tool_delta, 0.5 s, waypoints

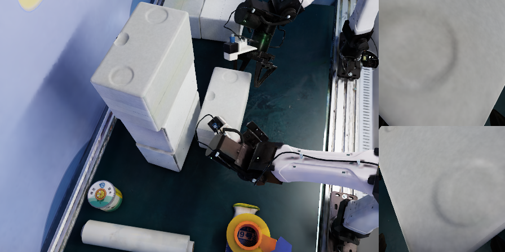R 106 759 525, -34 64 -69, -51 48 71, 96. L 65 781 335, -5 68 73, 75 -46 47, 95. Camera 896, -9 90 43, 100 10 0

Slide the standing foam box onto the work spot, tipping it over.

R480501508501495502501 L503498498502501500501
